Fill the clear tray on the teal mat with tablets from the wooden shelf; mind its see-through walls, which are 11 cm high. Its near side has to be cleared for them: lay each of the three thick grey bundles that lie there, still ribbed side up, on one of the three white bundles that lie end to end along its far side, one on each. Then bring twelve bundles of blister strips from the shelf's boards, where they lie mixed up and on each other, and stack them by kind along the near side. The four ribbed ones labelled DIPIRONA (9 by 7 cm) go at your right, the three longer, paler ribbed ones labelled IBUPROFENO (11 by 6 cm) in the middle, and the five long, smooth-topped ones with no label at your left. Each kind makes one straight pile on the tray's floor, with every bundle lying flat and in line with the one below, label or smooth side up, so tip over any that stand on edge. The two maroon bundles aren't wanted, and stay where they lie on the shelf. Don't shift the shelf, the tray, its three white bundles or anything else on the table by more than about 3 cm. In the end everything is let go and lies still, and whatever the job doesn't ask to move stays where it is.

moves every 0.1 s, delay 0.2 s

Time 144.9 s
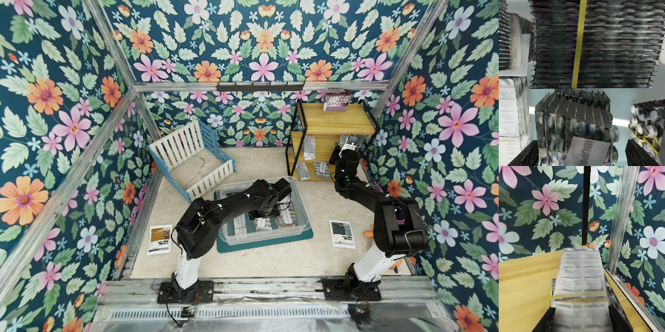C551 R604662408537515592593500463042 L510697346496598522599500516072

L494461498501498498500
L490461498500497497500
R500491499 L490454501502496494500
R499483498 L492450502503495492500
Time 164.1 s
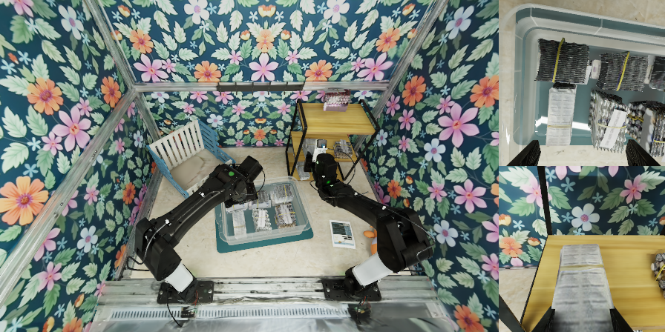C551 R567661397506524597600497494042 L489669348506594533595484526073

R492484466504496495490 L507491503498496495500
R490485464504496494490 L507493504497495495500
R487488457503494493490 L509490506498495494500
R490486466503496495490 L508494506498496495500
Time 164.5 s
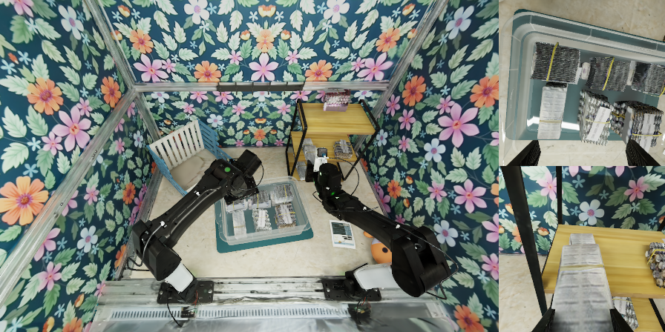C551 R564661385502524597600492500042 L491662349511593535593478530073

R488486469504495495490 L509496505498496495500
R484490468503495494490 L510496505498495495500
R479495462503493492490 L511492507499495494500
R485492471503495494490 L510495507499496495500
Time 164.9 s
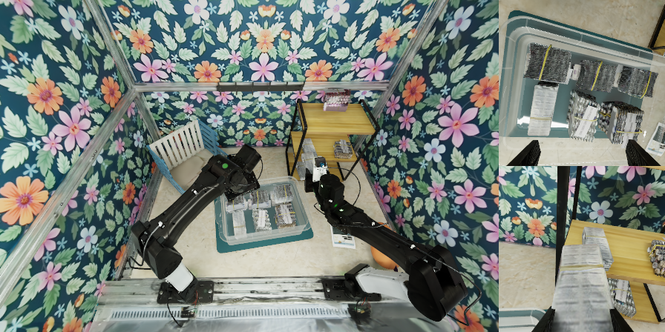C551 R559660374495524597599486508042 L492657350515592537590472534073

R483491475504495494490 L511496506499496495500
R478492476504495494490 L512497506498496495500
R469494471504492493490 L514495507499496495500
R479493478504495495490 L512499506499497496500
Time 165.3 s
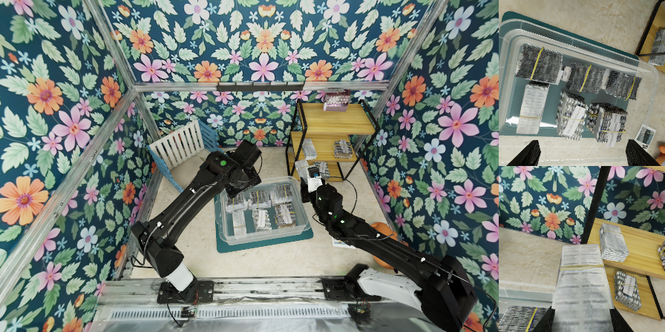C551 R551660365488523597596479517042 L494652352518590540586466538073

R481491482505496495490 L511501506499497496500
R477491483505495495490 L513502506499497496500
R467492479505493494490 L515499507500497495500
R474492484505494496490 L515500507500498496500
